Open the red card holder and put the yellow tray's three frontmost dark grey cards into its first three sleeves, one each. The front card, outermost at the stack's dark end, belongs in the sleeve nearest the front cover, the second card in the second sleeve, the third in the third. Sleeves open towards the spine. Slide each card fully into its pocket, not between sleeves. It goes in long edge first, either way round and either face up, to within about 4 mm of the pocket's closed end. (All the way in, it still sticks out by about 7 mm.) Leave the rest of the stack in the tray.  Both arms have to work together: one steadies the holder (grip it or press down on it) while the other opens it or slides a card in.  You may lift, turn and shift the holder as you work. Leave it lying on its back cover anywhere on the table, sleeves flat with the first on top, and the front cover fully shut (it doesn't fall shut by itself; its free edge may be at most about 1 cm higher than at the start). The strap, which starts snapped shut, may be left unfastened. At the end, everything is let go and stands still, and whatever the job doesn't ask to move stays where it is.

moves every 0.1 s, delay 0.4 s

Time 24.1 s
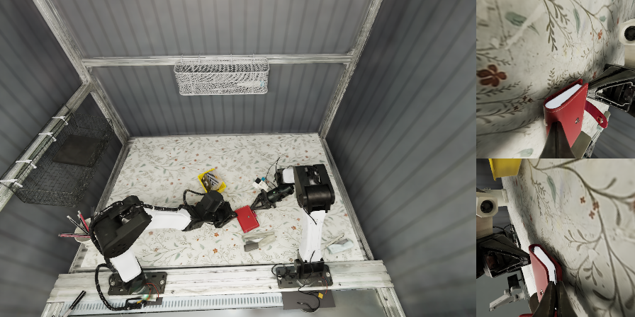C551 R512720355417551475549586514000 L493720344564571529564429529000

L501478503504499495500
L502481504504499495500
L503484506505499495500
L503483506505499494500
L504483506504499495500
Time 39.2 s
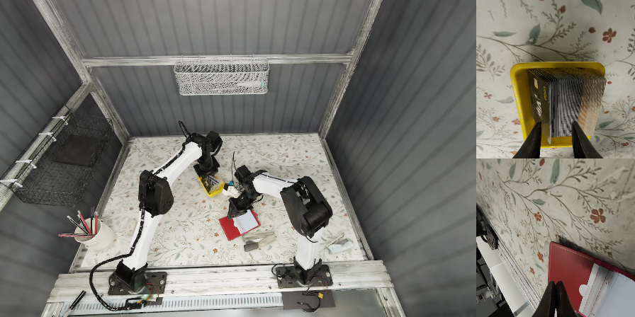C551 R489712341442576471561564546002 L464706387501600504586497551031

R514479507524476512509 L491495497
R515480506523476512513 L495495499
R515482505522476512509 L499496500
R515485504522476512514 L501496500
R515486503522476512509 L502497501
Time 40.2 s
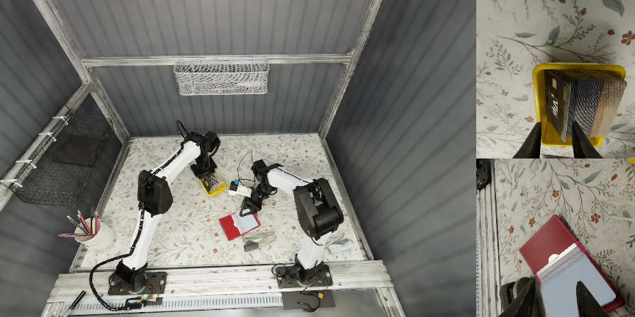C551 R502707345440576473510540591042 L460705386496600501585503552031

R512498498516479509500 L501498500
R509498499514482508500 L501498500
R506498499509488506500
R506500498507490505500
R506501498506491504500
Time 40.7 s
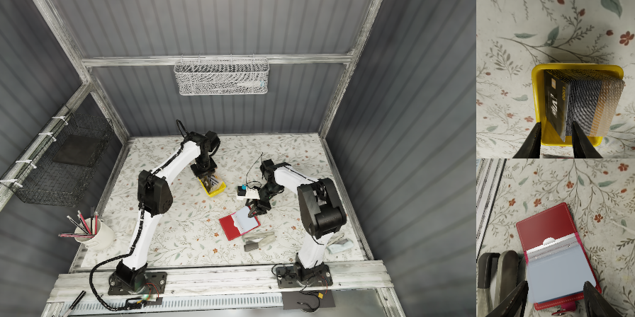C551 R509708346440575474480518596054 L460705386497600501585502552031

R507503498506490504500
R507504498506490504500
R505503497504493503500
R503501497501496502500
R501498498
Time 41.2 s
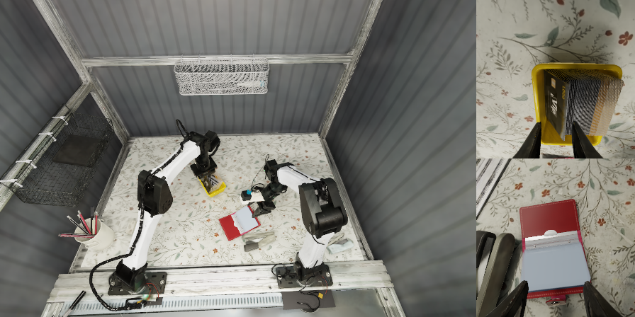C551 R511708346439575474465504594054 L460705386497600502585502552031

R501498499
R501497499
R501497499
R500497499
R500497500
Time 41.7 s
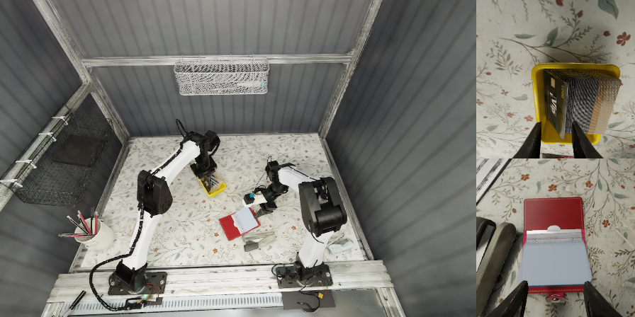C551 R512709346439575473458499591054 L460704386497600502585501552031

R499498501
R499498501
R499498502
R499498502
R499499502
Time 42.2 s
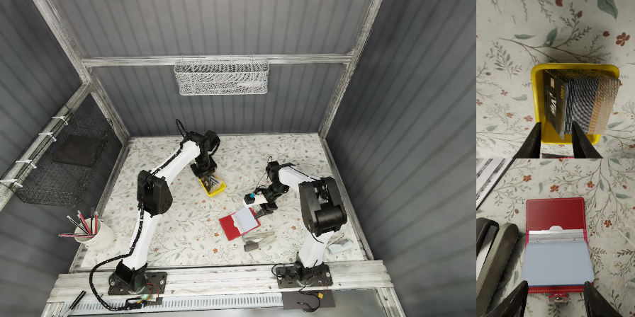C551 R512709345439574472459501591054 L460704386497600502585501552031

hold
hold
hold
R505508504502497498492
R510516506503495497492
R510516506502495497495
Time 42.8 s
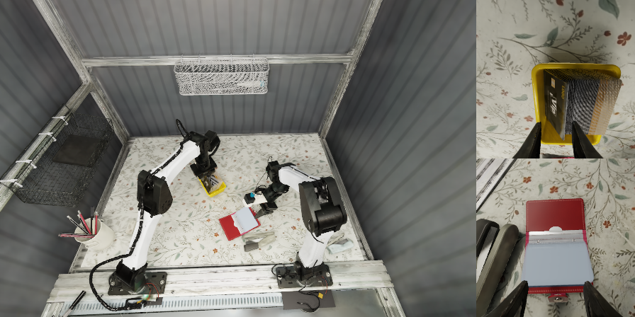C551 R512709345439574472459501591054 L460705386497600502585502552031

R511519504503496495493
R510519505505496494493
R510519505506497494500
R509521503505497495500
R509520501503497495500
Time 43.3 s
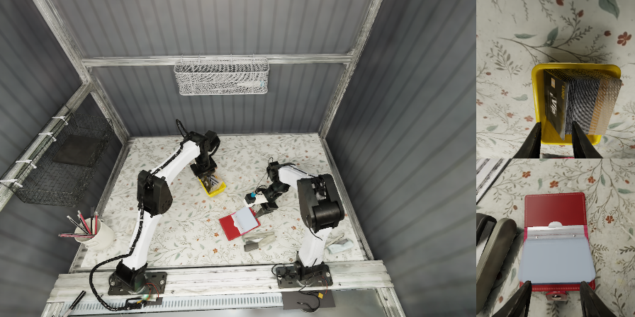C551 R514712346440574470458502591043 L460705386497600502585502552031

R508520499502497496500
R508517498502498496488
R507515497502498496488
R507512497502498496479
R506510497502498497485
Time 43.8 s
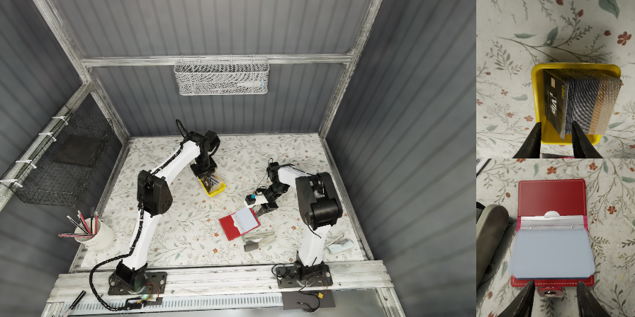C551 R514716348442576472457500590040 L460705386497600502585502552031

R506510497501498497492
R506510497501498497493
R506510497501498497493
R506509497501498497493
R505507497500499497490
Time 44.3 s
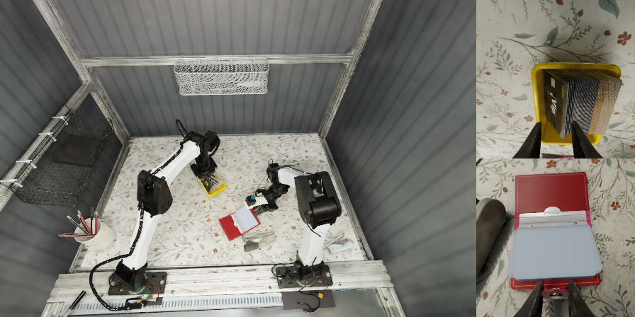C551 R515717349442576472457500590021 L460705386497600502585502552031

R504505496499499497490
R503504496
R502502495
R501501494498504499490
R500501493498508499490
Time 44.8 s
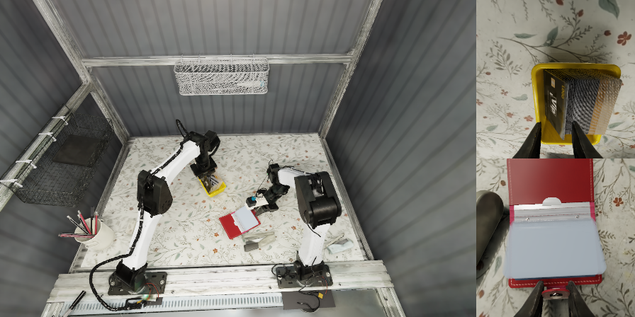C551 R516719349443578474456498590021 L460705386497600502585502552031

R500500492498511500490
R500500492498513499504
R500500492497514499500
R499500492497515499490
R498500493496512499490
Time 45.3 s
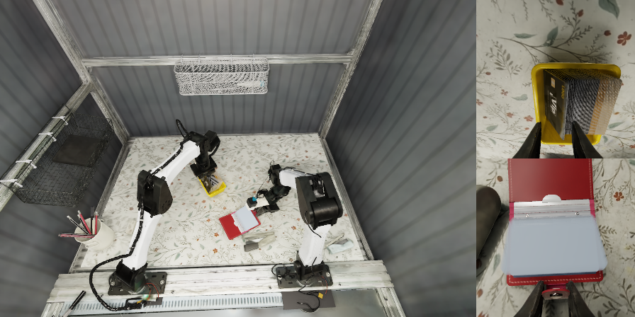C551 R517720349442578477460497592021 L460705386497600502585502552031

R498500494496508499490
R498499495496504499504
R498499495497502500500
R498499495497502500490
R498499495497502500490
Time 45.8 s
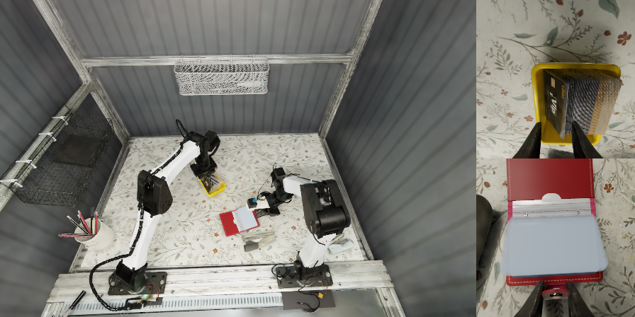C551 R517720348440579486474497596021 L460705386497600502585502552031

R498499495497502500490
R498499495497502500504
R499498497499504500500 L500506498
R500496499500507500490 L500511495500501500500
R500496499500506500490 L500510496
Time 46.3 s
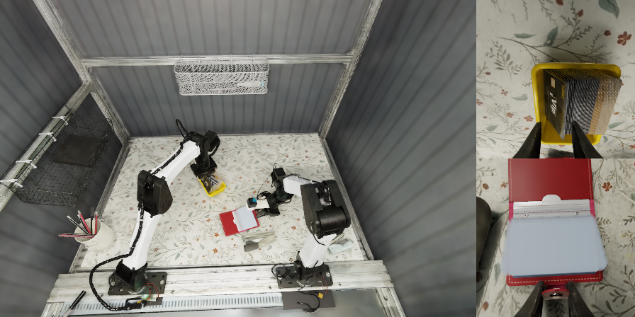C551 R517720348440579486474497596021 L460705386497600502585502552031

R500496500500505500490 L502503501503501499500
R499496500500503500514 L503498505504501499500
R499496500500503500510 L503499504503501499500
R499494500500502500522 L502499503
R497489505502502502514 L501499502
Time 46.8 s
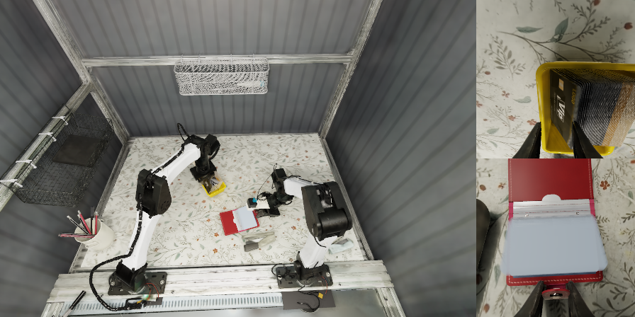C551 R517720348439579488477497597021 L459709384496600499585504552031

R494481506500498506518 L501498501
R493474506498495510510 L501496501
R484467505498495514505 L501496501
R475467501498496517500 L501496501
R465477493496498519500 L501497501
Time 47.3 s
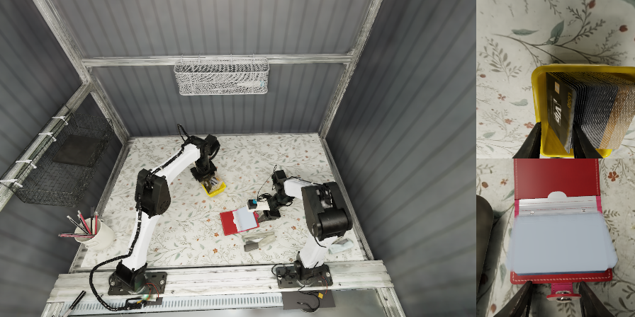C551 R518720346441580486478501598051 L459710384497600501585502552031

R458483492497499519500
R460494494498499516500
R468503498499501512500
R479507505501502509500
R486510507501502508500
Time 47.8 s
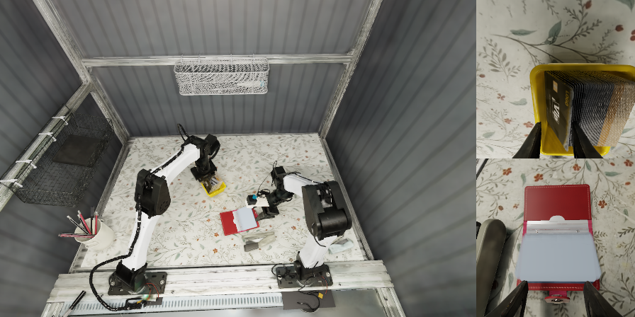C551 R512714345433572481474502597054 L460709384497600501586502552031

R491510508502501507500
R495511507502500506500
R499509506502500504500
R503510505
R508509505
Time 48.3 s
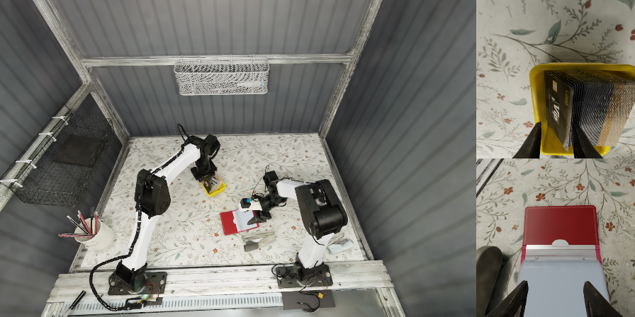C551 R505718343428566479474502597054 L460709384497600501586502551031

R511508505
R514508506
R514508505501500497500
R514509505501500496500
R514509505501500496500
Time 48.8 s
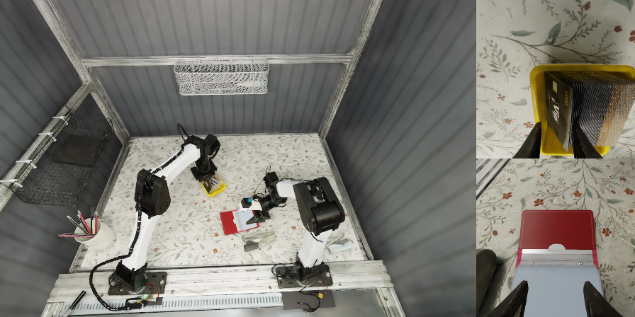C551 R505718344424561479474500597054 L460709385497600502586502552031

R514510506501500495500
R513510505501500495500
R510510505501499495500
R509510505501499495500
R508510504501500495500
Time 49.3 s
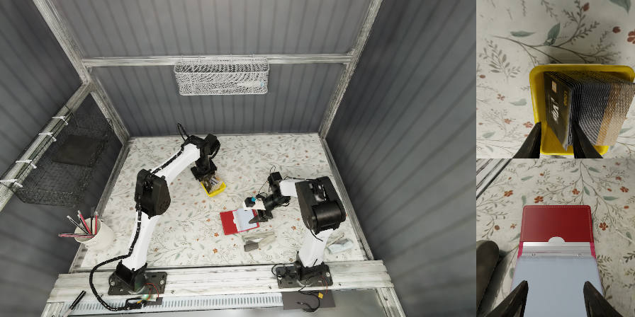C551 R508718344423560480475500597054 L460709385497600502586502552031

R507510504501500495500
R507510504501500495500
R507510504501500495500
R507509504501500495500
R507509504501500495500
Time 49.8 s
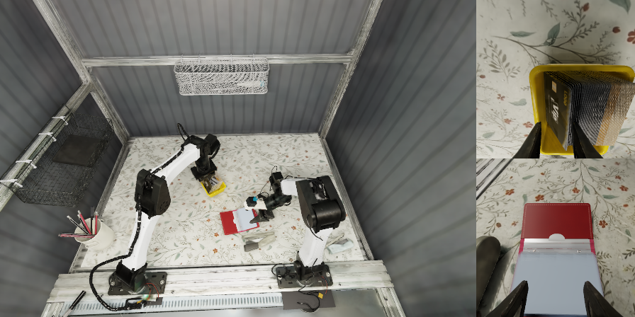C551 R509718344423560479474500597054 L460709385497600502586502552031

R507509504501500495500
R506509504501500495500 L499502499
R506509504501500495500 L499503499
R506509504501500495500 L499503499
R506509504501500495500 L499503499
R506509504501500495500 L499503499
R506509504501500495500 L499503499
R506509504501500495500 L499503499
R506509504501500495500 L499502500
R506509504501500495500
R506509504501500495500
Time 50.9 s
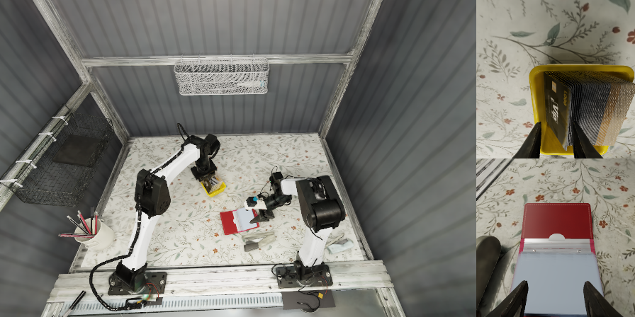C551 R509718344422560479474500597054 L460709385497600502586502552031

R506509504501500495500
R506509504501501495500
R506509504501500495500 L500500499500500500482
R506509504501500495500 L500499499500500500482
R506509504501500495500 L500499500500500500489
R506509504501501495500
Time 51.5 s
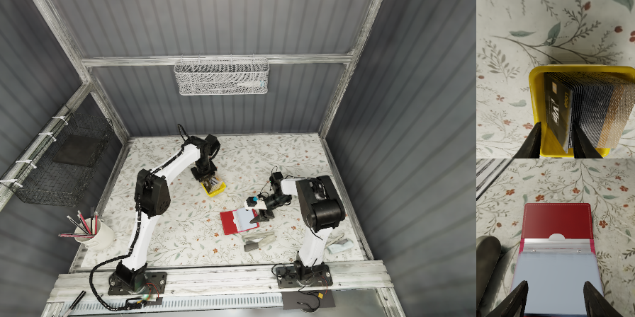C551 R509718344422560479474500597054 L460709385497600502586502552031

R506509504501501495500
R506509504501500495500
R506509504501500495500
R506509504502500495500
R506509504501500495500
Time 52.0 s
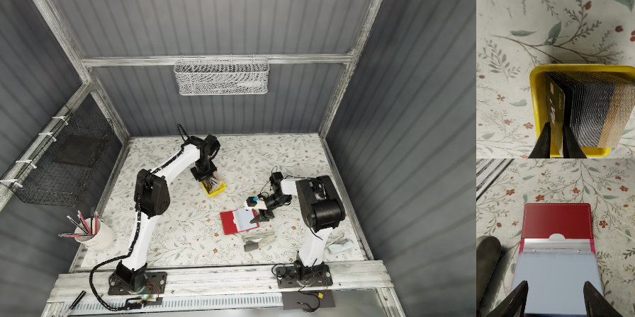C551 R509718344422560479474500597054 L460709385497600502586501552013

R506509504501501495500
R506509504501501495500
R506509504501500495500
R506509504501500495500
R506509504502500495500
R507509504501501495500
R506509504501500495500
R506509504501500495500
R506509504501500495500
R506509504501500495500
R506509504501501495500
R506509504501501495500
R506509504501500495500
R506509504502500495500
R506509504501500495500
R506509504501500495500 L496499497
R506509504501501495500 L492496494
R506509504501501495500 L489496491
R506509504501500495500 L488494491
R506509504502500495500 L492493496
R506509504502500495500 L495494501
R506509504501500495500 L497498502502500499495
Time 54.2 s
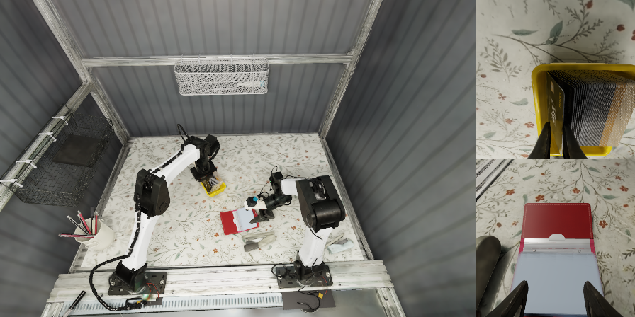C551 R509718345423560479474500597054 L458709382496600500586504551013

R506509504501501495500 L497499501501500499495
R506509504501501495500 L497499501
R506509504501500495500 L497499500
R506509504501500495500 L498499500
R506509504502500495500 L499498501
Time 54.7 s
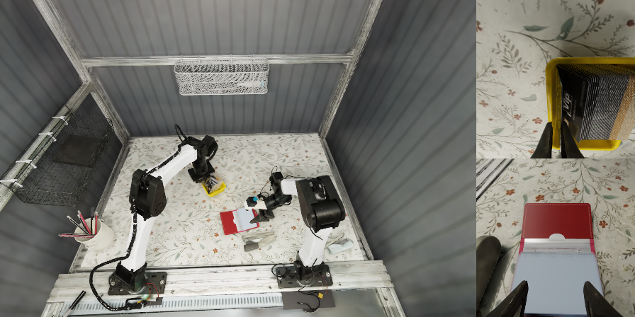C551 R509718345423560479474500597054 L457708382496600501586503551007

R506509504501500495500 L501498501501500499493
R506509504501501495500 L501499501501500500493
R506509504501501495500
R506509504501500495500
R506509504501500495500
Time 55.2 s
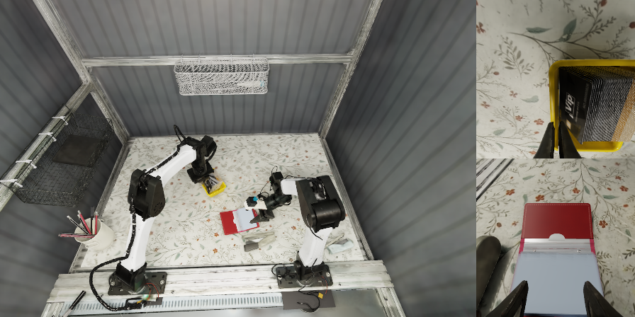C551 R509718345423560479474500597054 L456708382497600502586502551000

R506509504502500495500
R506509504501501495500
R506509504501501495500 L500496500
R506509504501500495500 L500492499
R506509504502500495500 L500474500
R506509504502500495500 L500456500
R506509504501500495500 L504452493503501493500
R506509504501500495500 L506465480503503487500
R506509504501501495500 L509487463501505483500
R506509504501501495500 L519490466505506477500
R506509504501500495500 L529493473510507473500
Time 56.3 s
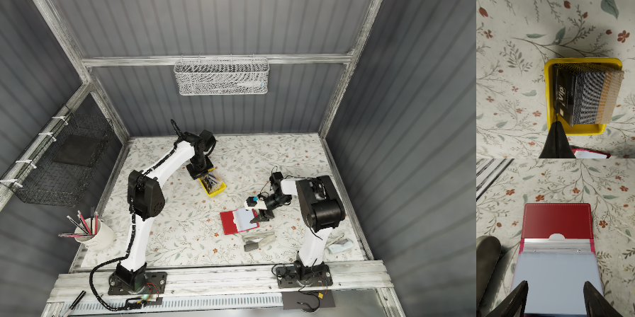C551 R509718345423560479474500597054 L458695385501600509586495551000

R506509504501500495500 L535496478513507471500
R506509504501500495500 L539500479513508470500
R506509504501501495500 L541500479513508469500
R506509504501501495500 L541499481514508468500
R506509504501500495500 L541497481514507468500
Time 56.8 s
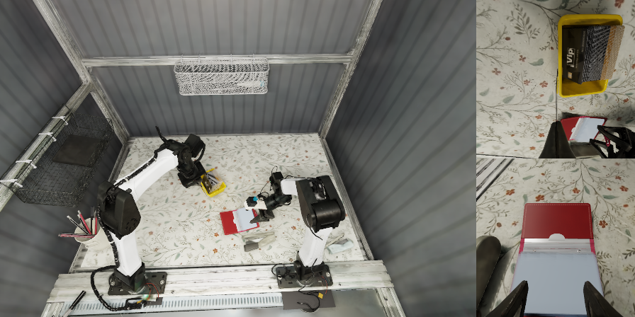C551 R509718345423560479474500597054 L457693366519597511585478547000

R506509504502500495500 L541496482514507468500
R506509504502500495500 L542494482515507467500
R506509504501500495500 L542495483515507467500
R506509504501501495500 L541494482515507466500
R506509504501501495500 L542493484515507466500
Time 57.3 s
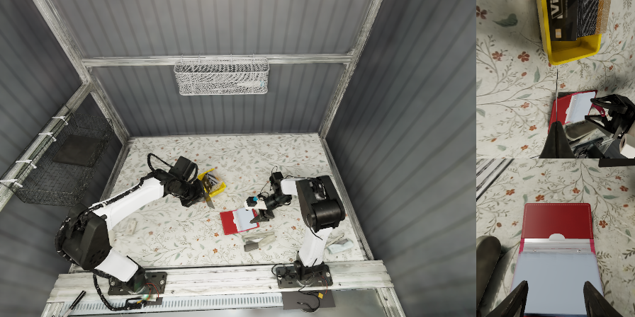C551 R509718345423560479474500597054 L464698352548586520578448536000

R506509504501500495500 L542491485516507465500
R506509504502500495500 L541492491516507467500
R506509504502500495500 L539491497516507469500
R506509504501500495500 L535491502514506473500
R506509504501501495500 L528483505512505479500
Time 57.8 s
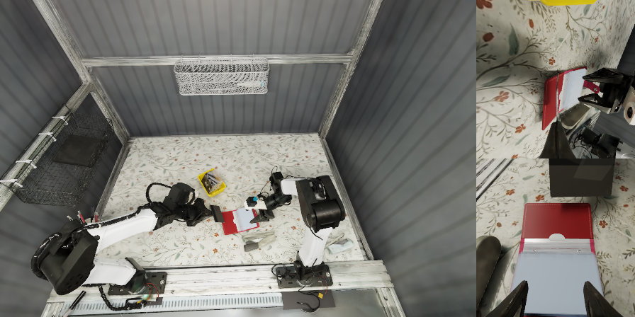C551 R509718345423560479474500597054 L473708338573563525558422524000

R506509504501501495500 L522475506511504483500
R506509504501500495500 L519478506509504486500
R506509504501500495500 L516491503506504490500
R506509504502500495500 L514502500504504493500
R506509504501501495500 L512505498503504495500
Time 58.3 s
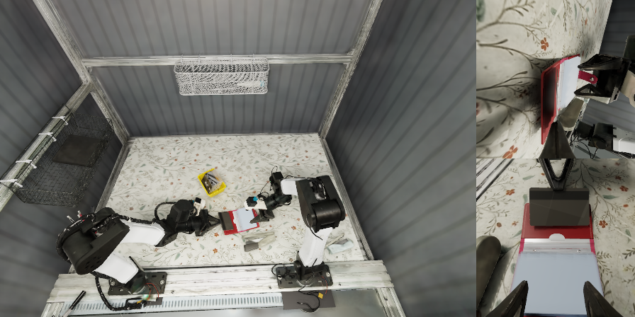C551 R509718345423560479474500597054 L480711338584545529543411515000

R506509504501501495500 L512502499503504495500
R506509504501500495500 L511499500503503495500
R506509504502500495500 L512499501503503495500
R506509504501500495500 L514499502503503495500
R506509504501500495500 L513499502503503495500
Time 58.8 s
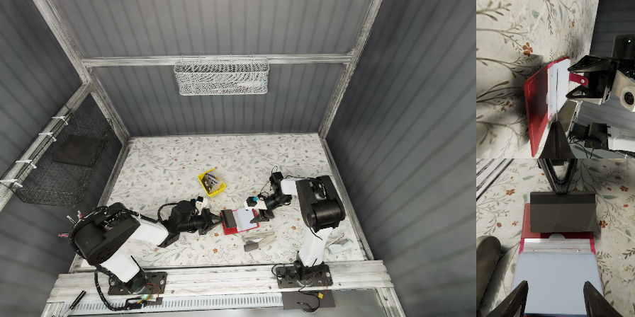C551 R509718345423560479474500597054 L482713338586543529541410514000

R506509504501501495500 L512496503504503495500
R506509504501501495500 L511492504504502495500
R506509504501500495500 L511491504504502495500
R506509504502500495500 L510492503504502495500
R506509504502500495500 L510492504504502495500
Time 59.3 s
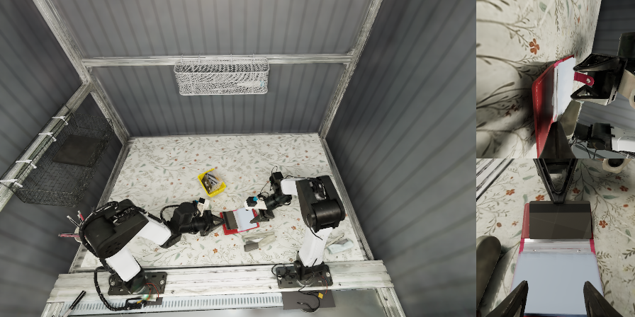C551 R509718345423560479474500597054 L483716337586543528540410514000

R506509504501501495500 L509492504503502496500
R506509504501501495500 L508491503503502496500
R506509504501500495500 L505492501502502497500
R506509504501500495500 L503497499
R506509504502500495500 L501501498
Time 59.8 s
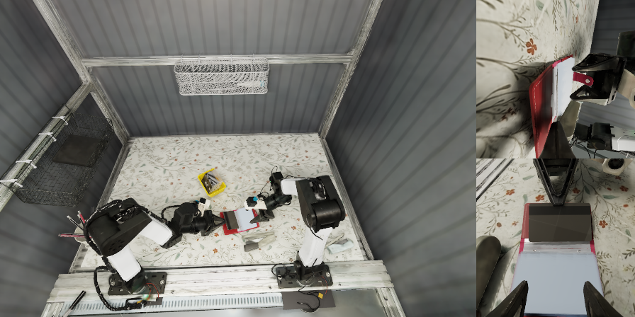C551 R509718345423560479474500597054 L484715338587541528539409512000

R506509504501500495500 L500502498
R506509504501501495500
R506509504501501495500
R506509504501500495500
R506509504502500495500
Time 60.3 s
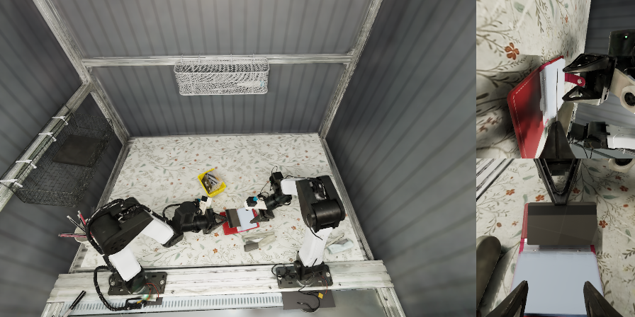C551 R509718345423560479474500597054 L486713339588538528536407510000

R506509504502500495500 L502501500
R506509504501501495500 L505501499
R506509504501501495500 L507501499
R506509504502500495500 L507502500
R506509504502500495500 L506504502
R506509504501500495500 L503504503
R506509504501500495500 L501502504
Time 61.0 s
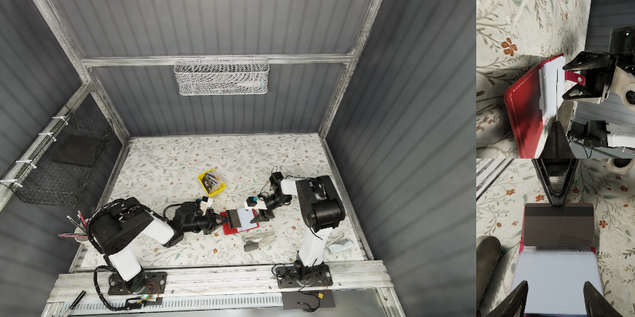C551 R509718345423560479474500597054 L487713337589538526536407509000

R506509504501501495500 L500499505
R506509504501501495500 L500498506
R506509504501500495500 L500499505
R506509504501500495500 L500499505
R506509504502500495500 L500499504
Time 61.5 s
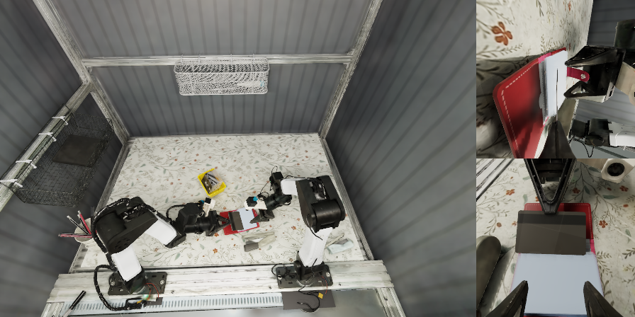C551 R509718345423560479474500597054 L489715337589538525537408510000

R506509504501500495500 L500500503
R506509504501501495500
R506509504501501495500
R506509504501500495500
R506509504501500495500
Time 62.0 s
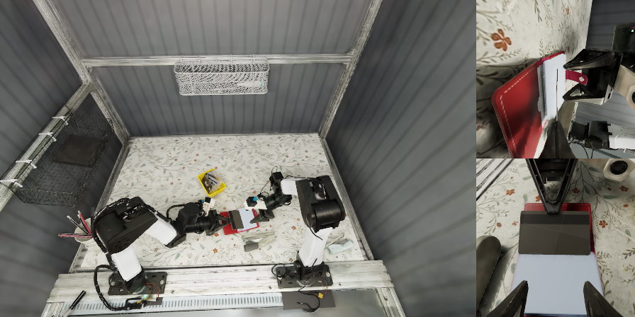C551 R509718345423560479474500597054 L489714338589538527537407510000

R506509504502500495500 L500502499
R506509504501501495500 L500503499
R506509504501501495500 L500504500
R506509504501500495500 L499504500
R506509504501500495500 L499503500
R506509504501500495500 L499503500
R506509504501500495500 L499504500
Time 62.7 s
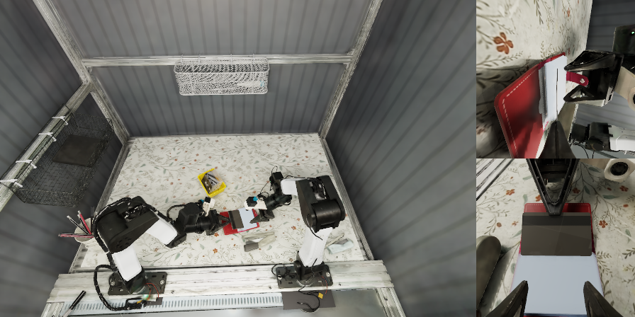C551 R509718345423560479474500597054 L489715338588538527537408510000

R506509504501500495500 L499505499
R505509504501500495500 L498504499
R505509504501500495500 L498504499
R505509504501500495500 L498504499
R505509503501500495500 L498505499
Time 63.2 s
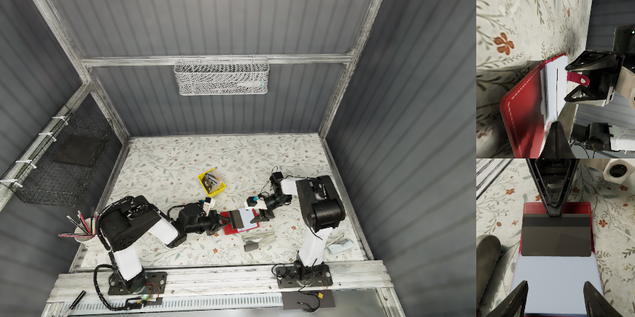C551 R509718345423560479474500597054 L489715338589537527536407509000

R505509503501500495500 L498505499
R505509503501500495500 L498504499
R505509503501500495500 L498504498
R505509503501500495500 L498504498
R505509503501500495500 L498504498
R505509503501500495500 L498504498
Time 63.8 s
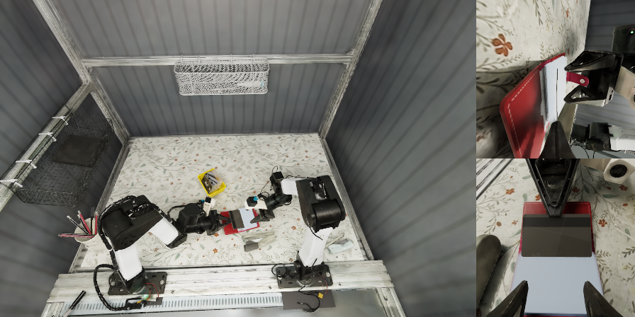C551 R509718345423560479474500597054 L489715338589536527535407509000

R505509503501500495500 L498504499
R505509503501500495500 L498504498
R505509503501500495500 L498504498
R505509504501500495500 L498504499
R505509503501500495500 L498504498
R505509503501500495500 L498504498
R505509504501500495500 L498504498
R505509503501500495500 L498504499
R505509503501500495500 L498504499
R505509503501500495500 L498504498
R505509503501500495500 L498503498
R505509503501500495500 L498504498
R505509503501500495500 L498503499
R505509503501500495500 L498503499
R505509503501500495500 L499503498
R505509503501500495500 L498503498
R505509503501500495500 L497503498
R505509503501500495500 L497503498
R505509503501500495500 L498503498
R505509503501500495500
R505509503501500495500
R505509503501500495500
R505509503501500495500
R505509503501500495500
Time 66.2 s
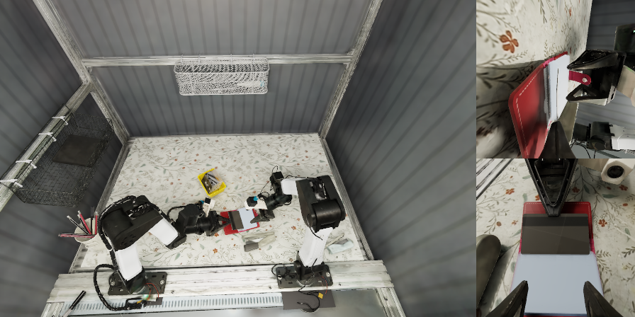C551 R509718345423560479474500597054 L489716338589537527536407509000

R505509503501500495500
R505509503501500495500 L501501500
R505509503501500495500 L502501500
R505509503501500495500 L503501501
R505509503501500495500 L504501502
R505509504501500495500 L506500503
R505509503501500495500 L508500504
R505509503501500495500 L510499505
R505509504501500495500 L511498505
R505509504501500495500 L509499504
R505509503501500495500 L508499503
R505509503501500495500 L508499503
R505509503501500495500 L507499503
R505509503501500495500 L507499503
R505509503501500495500 L507499503
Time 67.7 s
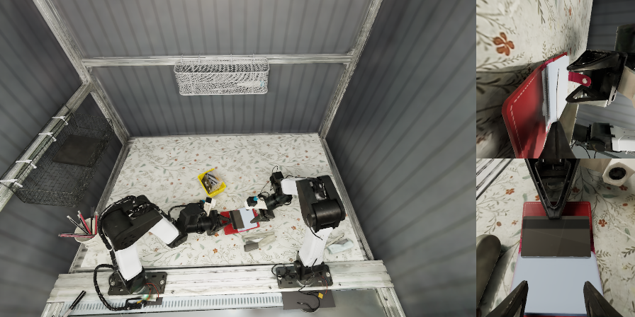C551 R509718345423560479474500597054 L490716338589538526537407509000

R505509503501500495500 L507499503
R505509503501500495500 L507499503
R505509503501500495500 L504500502500500499508
R505509503501500495500 L501502500
R506504503501500495500 L501502500
R507498502501501495500
R514494504501501495500 L502500501
R522490506502500496500 L503499501
R522493506502500496500 L503497502
R517495504 L503495502
R504500501 L503494502
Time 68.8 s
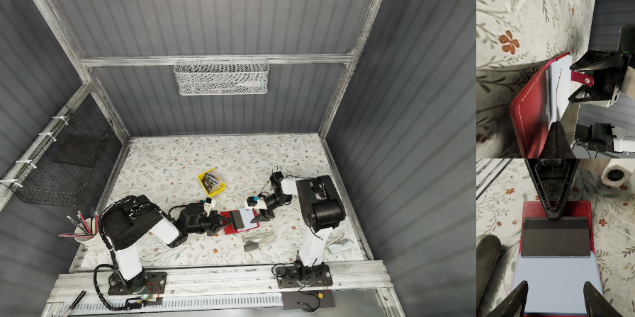C551 R511717345424562480475501597054 L490717338588539526538408510001

R498504502502498503500 L503494502
R495507503502499503500 L503494502
R494510503502499504500 L503494502
R494510503502499504500 L502494502
R493512503502499504500 L502494502
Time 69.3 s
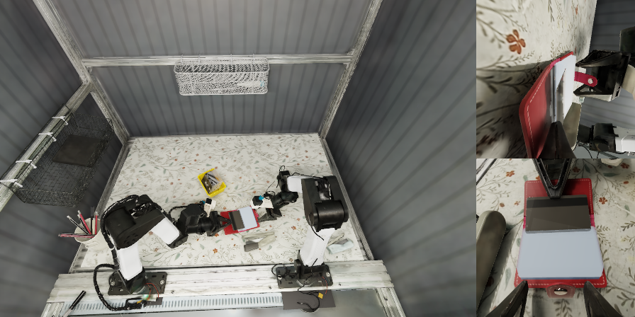C551 R517719346428566480475502597054 L490718338588539526538408510001

R494512503502499503500 L503495502501500499500
R494511503503499502500 L504495503501500500500
R495511502503499501500 L507496505500500502500
R495511502503498501500 L511498506499500504500
R495511502503498500500 L514499506499500506500
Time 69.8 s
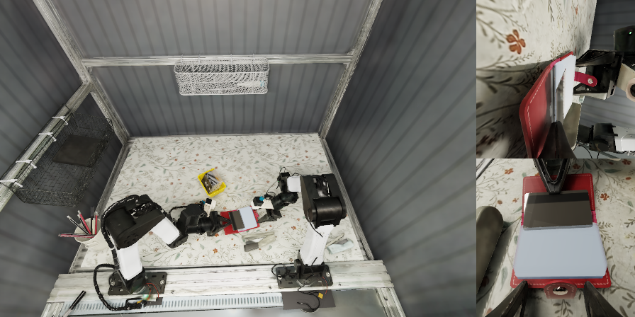C551 R517721346426564480476503597054 L490718338588539526538408510001

R495511502503498500500 L516499506499500507500
R495511502503498500500 L517497506499500507500
R494511502503498500500 L517495507499500507500
R494511502503498500500 L515495506499500507500
R494511502503498500500 L513494506500500507500
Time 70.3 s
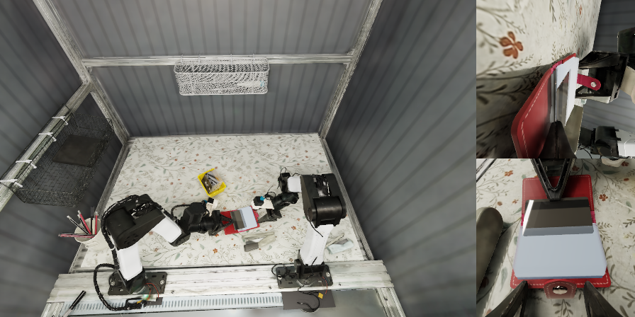C551 R517721346425563480477503597054 L492719339586544525542410512001

R495511502503498500500 L509494505500500506500
R495511502503498500500 L512491505501500504500
R495511501503498500500 L514489506
R495511501503498500500 L516487506502500501500
R495511501503498500500 L515486506
